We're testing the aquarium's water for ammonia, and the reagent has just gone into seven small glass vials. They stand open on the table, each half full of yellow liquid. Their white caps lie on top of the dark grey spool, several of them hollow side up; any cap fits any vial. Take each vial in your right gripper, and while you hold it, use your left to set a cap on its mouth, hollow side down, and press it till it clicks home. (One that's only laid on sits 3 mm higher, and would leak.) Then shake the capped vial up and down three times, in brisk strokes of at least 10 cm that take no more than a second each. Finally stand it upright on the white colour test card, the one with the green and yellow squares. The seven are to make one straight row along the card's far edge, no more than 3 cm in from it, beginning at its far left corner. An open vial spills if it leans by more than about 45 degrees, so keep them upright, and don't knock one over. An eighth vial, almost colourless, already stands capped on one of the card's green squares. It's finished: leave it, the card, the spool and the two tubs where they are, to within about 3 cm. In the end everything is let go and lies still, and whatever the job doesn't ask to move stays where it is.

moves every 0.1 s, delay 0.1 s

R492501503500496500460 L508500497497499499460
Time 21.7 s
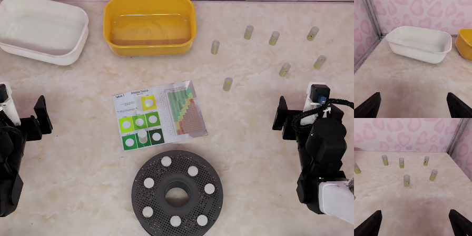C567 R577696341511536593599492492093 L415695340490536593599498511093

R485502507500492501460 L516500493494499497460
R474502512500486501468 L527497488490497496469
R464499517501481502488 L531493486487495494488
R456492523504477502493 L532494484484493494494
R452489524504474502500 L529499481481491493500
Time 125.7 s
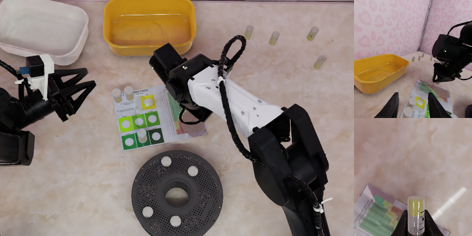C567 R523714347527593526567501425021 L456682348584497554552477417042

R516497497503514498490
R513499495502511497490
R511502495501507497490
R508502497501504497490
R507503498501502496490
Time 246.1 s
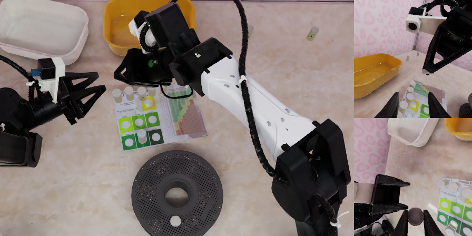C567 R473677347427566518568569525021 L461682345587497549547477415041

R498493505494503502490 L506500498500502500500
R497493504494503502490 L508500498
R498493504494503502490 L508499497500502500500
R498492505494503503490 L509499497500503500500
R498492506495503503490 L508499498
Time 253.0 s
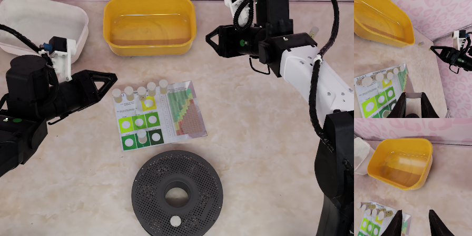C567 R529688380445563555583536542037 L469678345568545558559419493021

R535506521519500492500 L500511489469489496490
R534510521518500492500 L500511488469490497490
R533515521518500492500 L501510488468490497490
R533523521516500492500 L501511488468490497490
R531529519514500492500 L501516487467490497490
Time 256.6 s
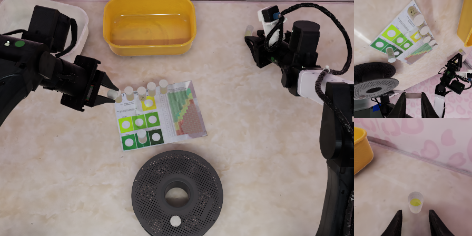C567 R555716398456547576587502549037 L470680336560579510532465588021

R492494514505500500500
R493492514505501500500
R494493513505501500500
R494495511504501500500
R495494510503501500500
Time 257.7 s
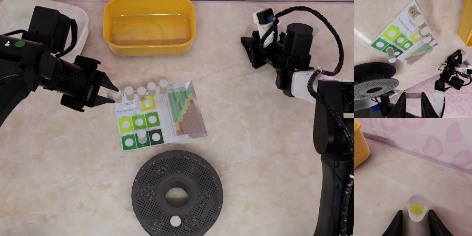C567 R553717401455544578587500550033 L470680336560579510532465588021

R498496504
R500499502500501500468
R501500501500501500470
R501501501500501500481
R500501500500500500481
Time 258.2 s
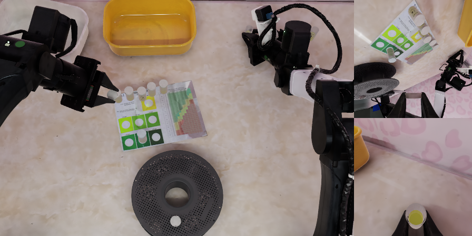C567 R553716402456543579587499549020 L470680336560579510532465588021

R500492500500500500481
R500484500
R494475493500496500490
R488466487500493500490
R479462477500489500490
R472460468501485500490
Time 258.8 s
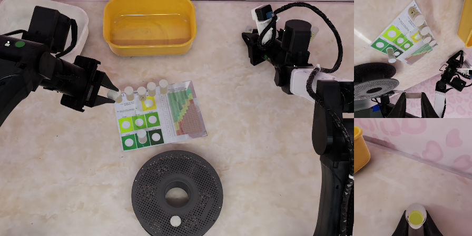C567 R550712399453544576585501552020 L470680336560579510532465588021

R467465463502483500490
R466472460501482499490
R466478459501482499490
R467479458501482499490
R467478458502482500490
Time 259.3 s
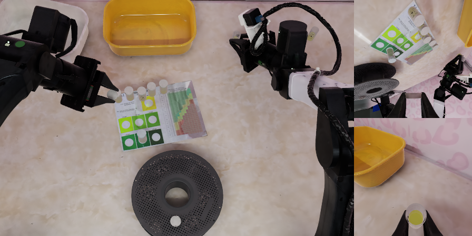C567 R539707388441545568576501565020 L470680336560579510532465588021

R467477458502482500490
R467477458502482500490
R467478457502482500490
R468480456502482500490
R469482456501482500490
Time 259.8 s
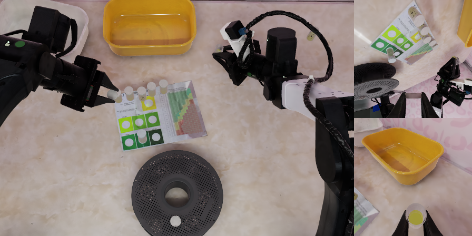C567 R526703374429544555561500579020 L470680336560579510532465588021

R469483456501482500490
R469483455501482500490
R470483454501482501490 L508500501497499499490
R470483453500482501490 L516500502493498499490
R471484454500483501490 L528501504488496498490
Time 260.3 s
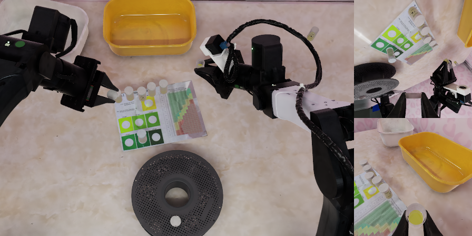C567 R515700363421544543547500588020 L470681336560579510530466589021

R471484453500483501490 L537499505484494497490
R472485453500483500490 L540498503481493497490
R476486456500484500490 L535497501481493497490
R483487464500487501490 L526497498484494497490
R488489468499488501490 L521497495485495497490
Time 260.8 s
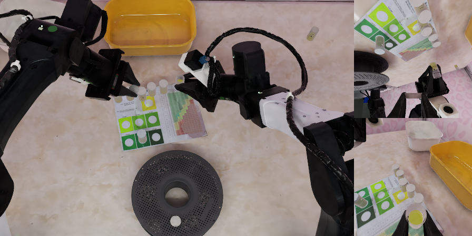C567 R503697351415544529532498595019 L483682340561579501524481595021

R490490470499489501490 L519496494487496497490
R491490472499490500490 L519495495489497497490
R491488473499491501490 L518496495490497497490
R493488475499492501490 L516497495491498497490
R496489478499493501490 L514497495492498497490
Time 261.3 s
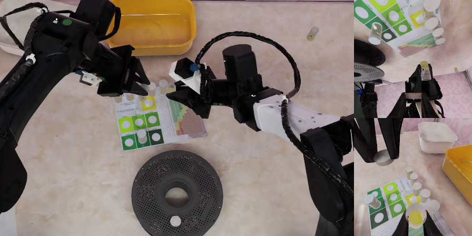C567 R499696346413544523525499597019 L487682341562579497519489598021

R497490479499493501490 L514497495492499498490
R497490479499493501490 L514496495492499498490
R496489478499493501490 L515496495492499497490
R495488478500493501490 L514497494492499497490
R497488480500494501490 L512497494493500497490
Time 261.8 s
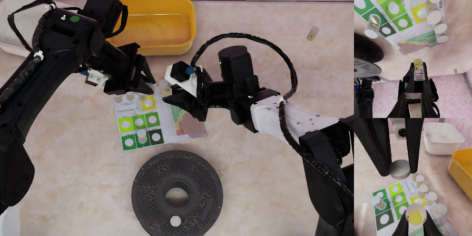C567 R496695343413544519521499598019 L490682341562578494517495598021

R500489483500494501490 L510496494494500498490
R502491484499495501490 L508496494496501498490
R502492485499496501490 L508496493496501498490
R502491486499496502490 L508496494496501498490
R502491486499496502490 L508496494496501498490
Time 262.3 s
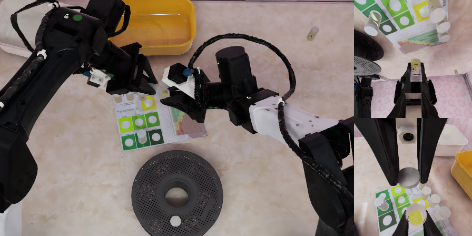C567 R496695342412544518520499598019 L491682341562578493516496599021

R502492488500496501490 L506497495497501498490
R501495492 L503499496
R501500496 L501500498
R501504498
R501504499
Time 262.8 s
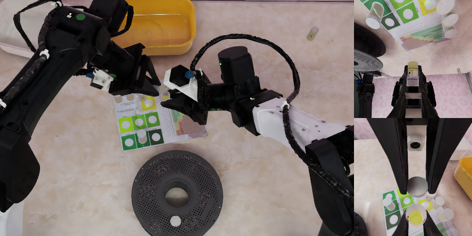C567 R496692339411543515516499599019 L492681340564576490517499599021

R501503500
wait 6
R499501500 L503500498
R497501499 L506501496500502500490
R497501499 L507501495
R496500499500499500490 L507502494
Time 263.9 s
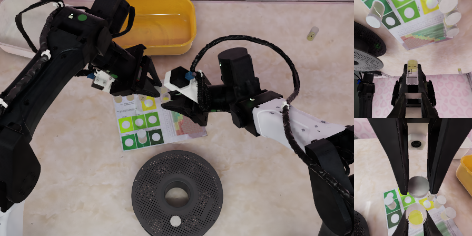C567 R496693338411544515516499599019 L494681339564576489518499598021

R495500498 L507503495500502500490
R494500497 L506504495
R494499497 L505505495499502501490
R494499498 L504507496
R496500499 L502507497
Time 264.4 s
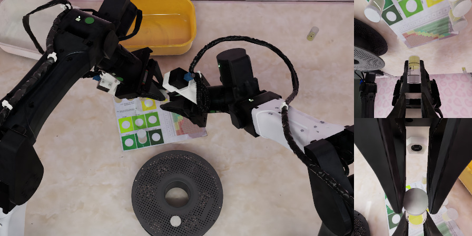C567 R495693337411544514515500599019 L496682337563576487521500598021

R496500499 L501505499
R497500500 L500504499
R497500500 L500504499
R497499500 L500504499
R498500501 L500504499
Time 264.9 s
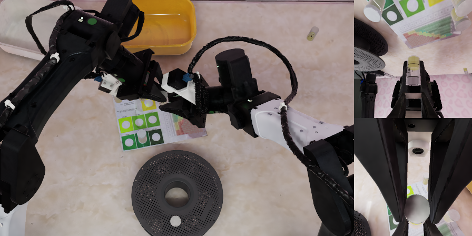C567 R495693337411544513514499599019 L497682337563577487521500598021

L500504499
L499504499
L499503499
L499503499
hold
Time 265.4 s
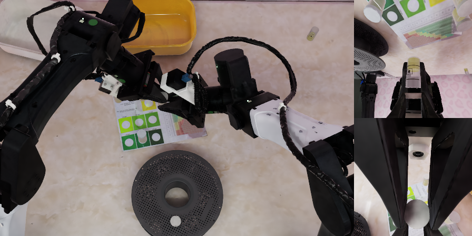C567 R494693337411543514515499599019 L497683336563577486521500598021

hold
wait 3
L498502502499500501490
R500500500 L497504503
R500499500 L497506503498499501490
R499498500 L497506504
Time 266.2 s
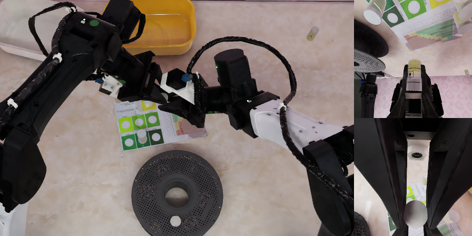C567 R495693337411544514515499599019 L497684337562577486521501598021

R499495500501499501490 L498506503
R499493500 L498505502499500501490
R498491500502499502490 L497507502
R497488501503498503490 L496509502498499502490
R497486501504498503490 L496509502498499502490
R496483502505498504490 L495510501498499503490
R496480502506497505490 L494512501497499504490
R495479502506497505490 L494513501497499504490
R495476503507497506490 L493515501497499505490
R494473503508497506490 L492516501497499505490
R494472503508496507490 L492517501497499505490
R493469504509496507490 L491518500497499506490
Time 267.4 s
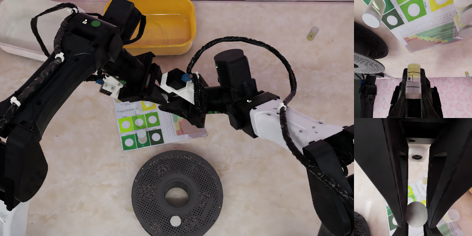C567 R495693337412544514516500599019 L497686337562577485521502598021

R492466504510496508490 L491519500497499507490
R492465504511495508490 L490520500496499507490
R492462505512495509490 L489521500496499508490
R491459505513495510490 L489523499496499508490
R491458505513495510490 L489523499496499508490
R490455505515494510490 L488525499495499509490
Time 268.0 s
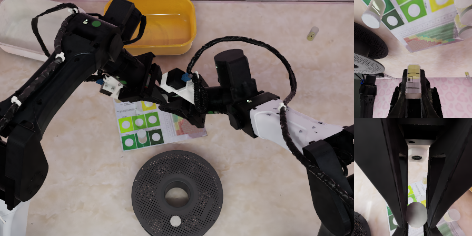C567 R495693337412544514516501599019 L497686337562577485521502598021

R490452506516494511490 L487527499495499509490
R489451506516494511490 L487528498495499510490
R489448506517493512490 L486530498495499510490
R489445506518493513490 L485532498494499511490
R488444506518493513490 L484532498494499511490
R488441506519492513490 L484534497494499512490
R500500500500500500490 L500500500500500500490
hold
L499501501
R499498500 L498502501
L498502501500500501522
L498502501500500501522
R499501500 L496500501500500501518
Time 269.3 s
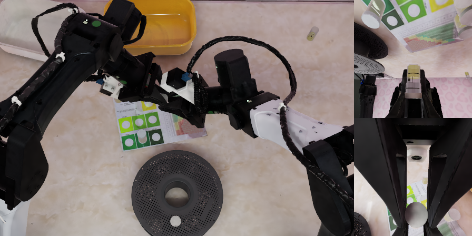C567 R495693337412544515517501599019 L497686337562577485521502598042

R500505500 L494498501
R500516500 L483495503
R500527500 L474494504
R500511499 L471493505502501500500
R501489497 L474491504504502500500
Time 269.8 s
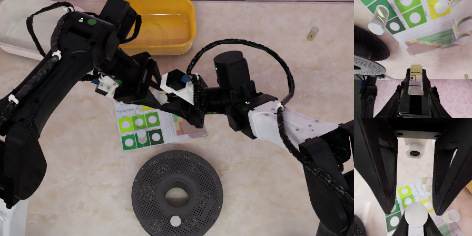C567 R495698338411544515517500599019 L491687339561578485519504598042

R501466498 L481490500506504500500
R501451499 L486490498510506500500
R500440500 L489487497514507500500
R500441498 L492482499519508500500
R502448495 L493477504523508499500
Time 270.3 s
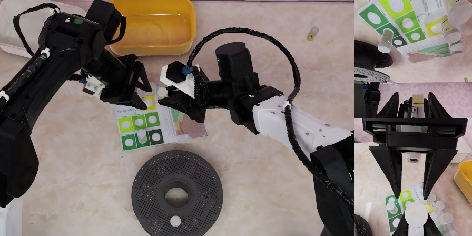C567 R494683339411543516517498599019 L486690338559580486524499597042

R502452493497499499490 L494477507525508499500
R502454492497499499490 L493480508524508500500
R502481493497499499490 L494482509524508500500
R502509492 L493483510525509500500
R502532493497499499490 L494482509525509500500
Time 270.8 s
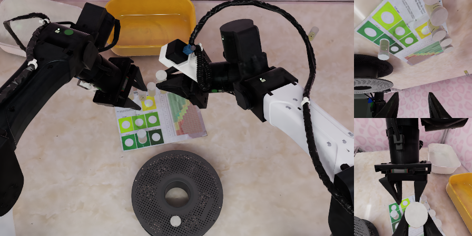C567 R495672338411543516517499599019 L483689337556583499533479592042

R501544494 L494481510526509500500
R500547499 L494479511526509500500
R498546501 L494479512526508499500
R498545502 L494480513527508499500
R498543503 L494480513527508500500
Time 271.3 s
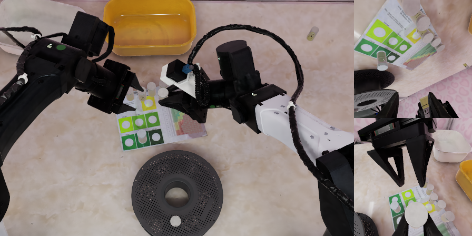C567 R495691337412545514517502599019 L480689337556582511541462583042

R498542503 L495479514527509500500
R499513502 L495477515528509500500
R500483501 L494477514528509500500
R500460501503500501490 L494477514528508500500
R500446501503500501490 L493476516528508500500
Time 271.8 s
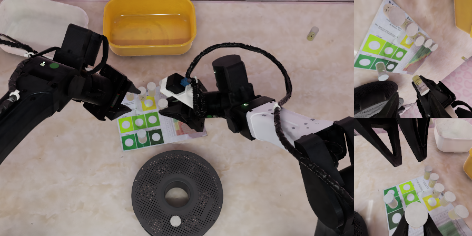C567 R495697337412545514517503599019 L479689337556580521549448570042

R500438501503500501490 L494476517529508500500
R501442499 L494476517529508500500
R502449496 L494475516529508500500
R503453493497499499490 L494474517529509500500
R503454493497499498490 L494472518530508500500
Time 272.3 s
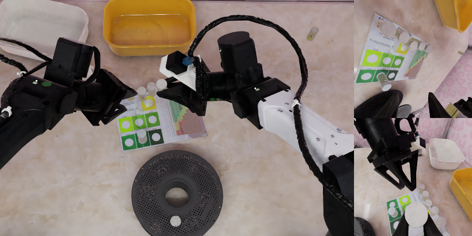C567 R494674339411543516517498599019 L476690338558575533555435552042

R502481493497499499490 L494473517530509500500
R502509493 L495472516530509500500
R502533492497499499490 L495471517530509500500
R501544494 L496470517531509499500
R499546499 L496469516531509499500
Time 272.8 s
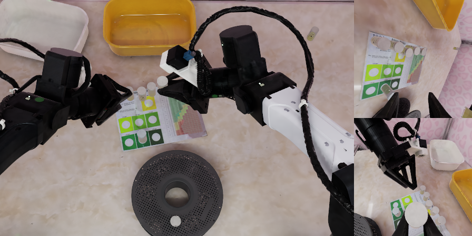C567 R495677337412544515517501599019 L473691339559569541560428535042

R498546502 L497469515531509499500
R498546502 L498467515532510499500
R498544502 L498466515532510499500
R499542503 L498465515532510499500
R499512502 L498465515532510499500
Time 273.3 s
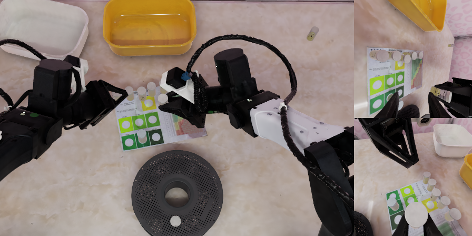C567 R495696337412545514517502599019 L471692340562561549563424515042

R499483501 L498464514533510499500
R500460501503500501490 L498464514533510499500
R500446501503500501490 L498464513533510500500
R500438501503500501490 L498463513534510500500
R501442499 L497465512533510500500
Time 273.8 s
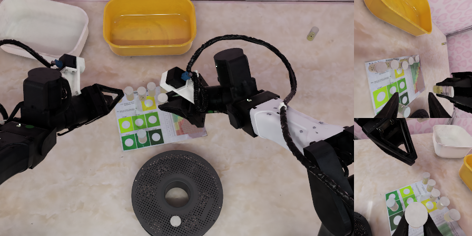C567 R494685338411543516517499599019 L469691341567548556564424490042

R502449496 L497467511533510500500
R502453493497499499490 L497468511532511500500
R503454493497499499490 L498472510531510501500
R502481493 L498474509531510501500
R502509493 L497474508532510502500
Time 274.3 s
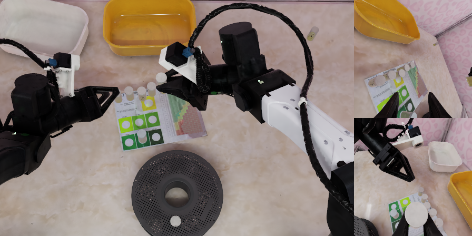C567 R494670339411543516517498599019 L467689343572536559562428468042

R502532493497499499490 L497473508532510502500
R501544494 L496472508532510502500
R500547499 L497472506532510502500
R498546501 L496473505532510502500
R498545502 L496474504532510502500
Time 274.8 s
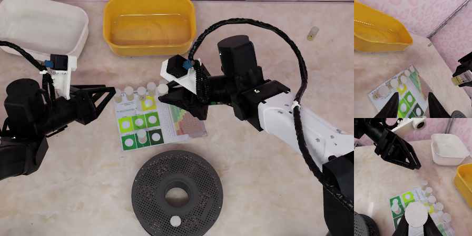C567 R495686337412545514517502599019 L465689344577525559559437450042

R498543503 L496474504532510502500
R498542503 L496474503532509502500
R500514502 L495474502534510503500
R501486502 L494474501537511503500
R507473513503497501490 L493474501537511503500
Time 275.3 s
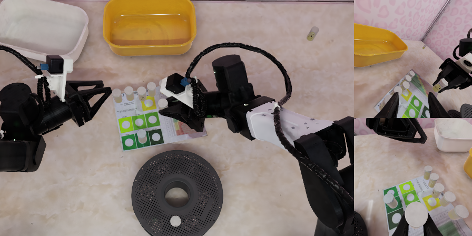C567 R495699337412545514517503599019 L463689345582512556554451432042

R513471523504496501490 L494473501537511503500
R517480531504493502490 L497469502532508503500
R523499531501492501490 L499468502527505503500
R522522525496491499490 L500471501522503503500
R520532519494490499490 L499476502518502502500
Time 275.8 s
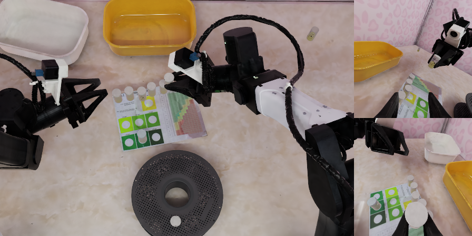C567 R501693353411543513512495599019 L462687345587502550547466419042

R517532516495489499490 L498478503515501502500
R515528517497489501490 L498480504514500502500
R510529512497490501490 L498483503511500502500
R505531504496491502490 L498488502508500501500
R502525496495492502490 L499491501505500500500
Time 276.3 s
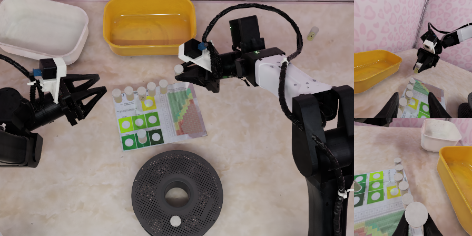C567 R505704362411545506504495600019 L461684346587498549547475415042

R499521493496494502490 L499493501503500500500
R497515493497496502490 L500496500
R496511494497497502490
R495512494497497503490
R494514493497497502490
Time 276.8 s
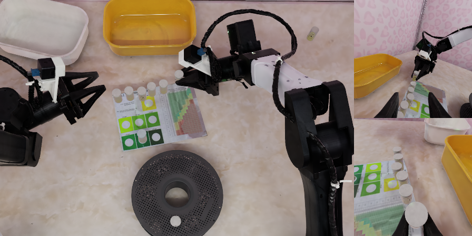C567 R504710362411545504502495600019 L461682346587497549547478415042

R495513493496497502490
R495512493496497502490
R496512493496498502490
R496511494496498502490 L500502500
R495511494496498502490 L500502500
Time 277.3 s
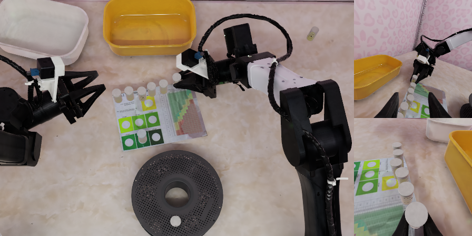C567 R503713362411545503501494600019 L461682346587497549547478414042

R496511493495498502490 L500502500
R497509492495498502490
R498507493495498502490
R499505493495499502490
R499505492495499502490
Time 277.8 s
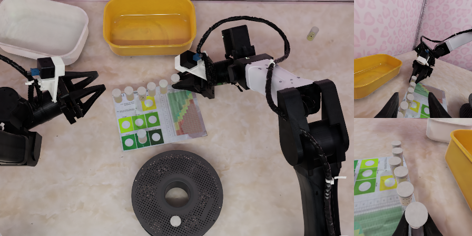C567 R502714362411545503500493600019 L461682346587497549547478415042

R499506492494499502490
R500506492494498501490
R500506493495499501490
R500504495497499500490
R500500498
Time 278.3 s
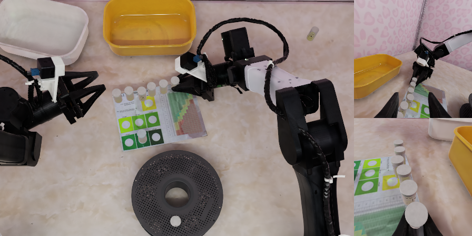C567 R502716360410543501499497600019 L461682346587497549547478415042

hold
hold
hold
hold
hold
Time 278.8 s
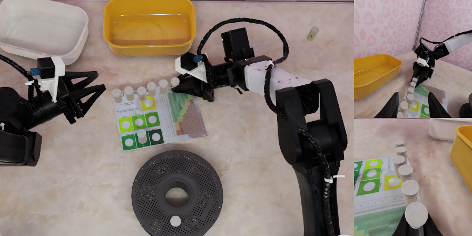C567 R502716360410543500499499600019 L461682346587497549547478415042

R500499500500500500537
R500499500500500500537
R500499501500500500529
R500498501
R503490501
R506482501
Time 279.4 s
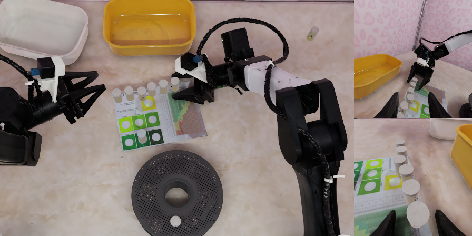C567 R502716359410543499499500600055 L461682346587497549547478415042

R509469500
R512455501
R512445495504502500486
R511440489505503499486
R510450478504505497493
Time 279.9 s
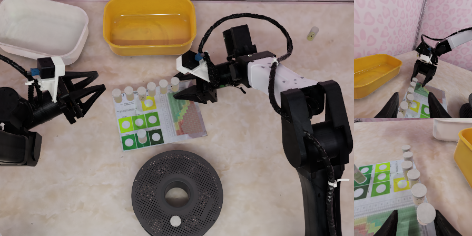C567 R503707356410544498498501600042 L461682346587497549547478415042

R509465470502507495500
R508479467501508493500
R503484468501509492500
R500483470503509492500
R501482471504510492500
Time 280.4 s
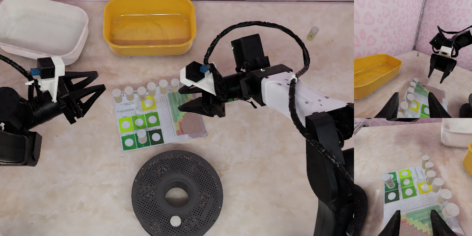C567 R505699338414550500503505600042 L461682346587497549547478415042

R502482473504510492500
R502483474504511492500
R502486473504511492500
R503488472503511492500
R503488472503512493500
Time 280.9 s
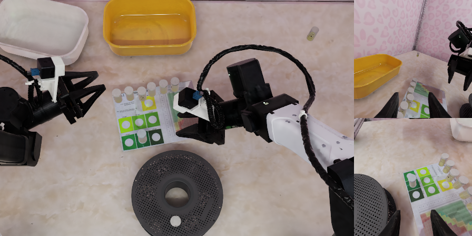C567 R505694320419559505510505599042 L461682346587497549547477415042

R503488473503512493500
R503489472503512493500
R502490473503513493500
R503492473502513493500
R504493472501514493500
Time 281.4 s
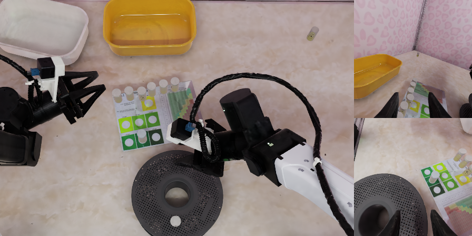C567 R503691304424565510515503599042 L461682346587497549547477415042

R505494472501514492500
R506496471501514492500
R506497471501515492500
R507499472500515492500
R507500474500516492500
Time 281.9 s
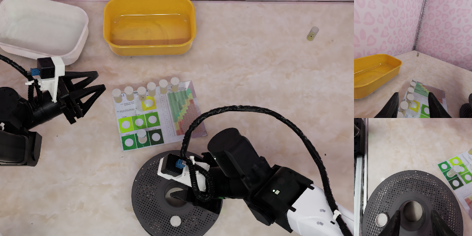C567 R502689286431571513521502598042 L461682346587497549547477415042

R508501479501516493500
R508502488501515495500
R508502494502515496500
R506501497502514497500
R504499498503512498500
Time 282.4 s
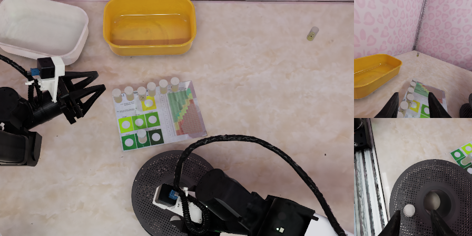C567 R503691274439578516529502596042 L461682346587497549547477415042

R504499500503511499500
R503499503504510500500
R503499504504509501500
R502499505504508501500
R501499506504508502500
